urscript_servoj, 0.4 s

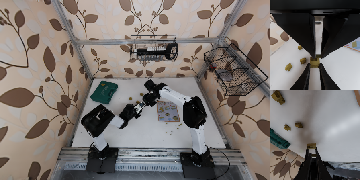R joints 38 122 103 -55 -18 85, 342 32 106, 1 41 -91, -70 -65 -30, 13. L joints -36 99 27 46 0 22, 335 63 80, 73 -54 -42, -67 -66 -32, 25. Camera -135 51 881, 63 7 -78, 7 -100 -4
servoj([0.6627, 2.1346, 1.7908, -0.9519, -0.3128, 1.4868]) # right
rq_move(219) # right
servoj([-0.6313, 1.7334, 0.4670, 0.8085, 0.0012, 0.3825]) # left
rq_move(188) # left

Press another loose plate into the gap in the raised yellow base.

servoj([0.6700, 2.1477, 1.7999, -0.9189, -0.2914, 1.4822]) # right
rq_move(255) # right
rq_move(255) # left
